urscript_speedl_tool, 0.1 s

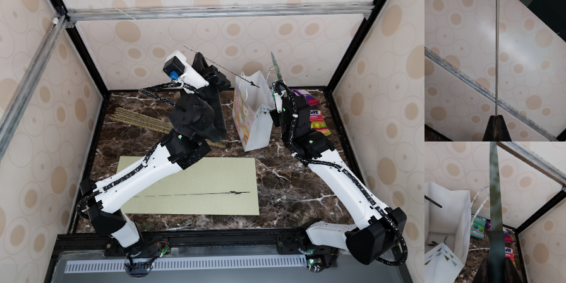R 240 631 558, 13 29 95, 89 -46 2, 17. L -30 403 483, -17 -21 96, 79 -61 0, 1. Camera 985, 0 85 53, 100 0 0

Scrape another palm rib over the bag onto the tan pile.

speedl(in_tool([-0.006, -0.048, 0.005, 0.00, 0.00, 0.00]), a=5) # right
rq_move(255) # right
speedl(in_tool([-0.110, 0.085, 0.030, -0.15, 0.05, 0.36]), a=5) # left
rq_move(255) # left
